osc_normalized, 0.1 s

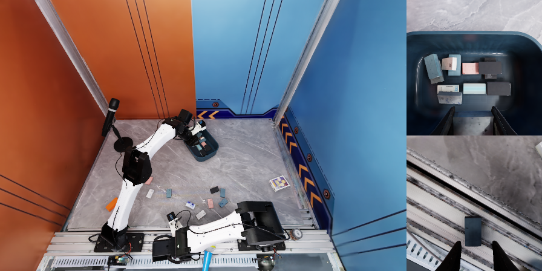R 5 33 39, 28 16 -95, 50 -87 0, 38. L 491 -17 96, 27 -44 -86, -85 -52 0, 43. Camera -126 -61 874, 64 0 -76, -1 -100 -1

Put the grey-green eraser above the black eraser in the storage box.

[0.010, 0.002, -0.031, 0.000, 0.000, 0.000, 0.18, 0.021, -0.022, -0.070, -0.002, -0.004, 0.000, 0.33]
